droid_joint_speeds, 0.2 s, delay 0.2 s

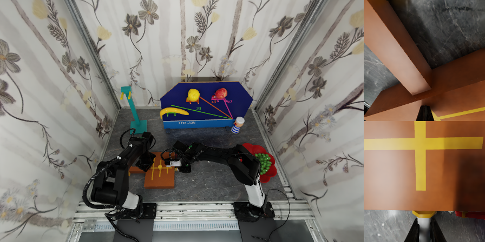R joints 56 120 85 -44 -9 -33, 217 72 26, -4 24 -97, 100 0 -4, 13. L joints -8 86 52 -61 5 -69, 214 263 64, -10 -5 -99, 86 -50 -6, 0. Camera -119 86 912, 63 -2 -78, -1 -100 1

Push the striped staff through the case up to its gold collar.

[0.04, 0.10, 0.17, -0.08, 0.01, 0.03, 1.00, 0.00, 0.00, 0.00, 0.00, 0.00, 0.00, 1.00]
